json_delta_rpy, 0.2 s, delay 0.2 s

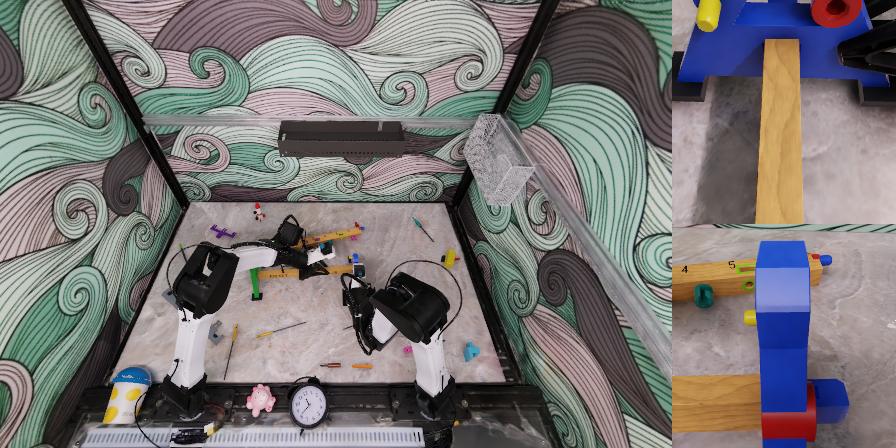R 356 -128 48, 95 4 -30, 5 -100 2, 14. L 389 -27 44, 5 -77 -64, -100 -7 1, 16. Camera -134 -53 896, 65 -1 -76, 0 -100 1

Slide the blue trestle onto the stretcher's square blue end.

{"right": {"position": {"x": 0.0, "y": 0.5, "z": -0.1}, "grip": 0.00}, "left": {"position": {"x": 0.7, "y": 0.6, "z": 0.5}, "grip": 0.00}}
